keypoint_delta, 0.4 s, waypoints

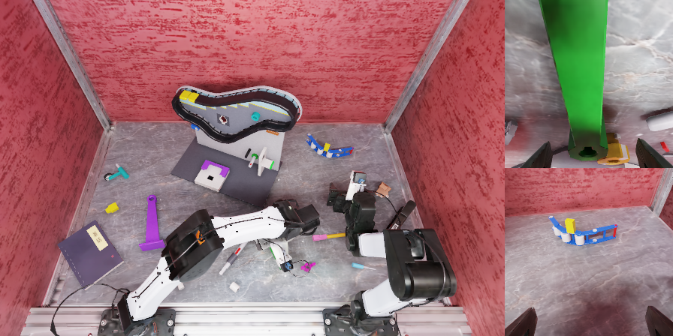R 335 863 523, 8 35 93, 100 1 -9, 91. L 71 916 382, -18 93 33, -90 -2 -44, 69. Camera 962, 2 82 57, 100 -3 0

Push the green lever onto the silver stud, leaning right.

R500500500 L500507503508502503500499499
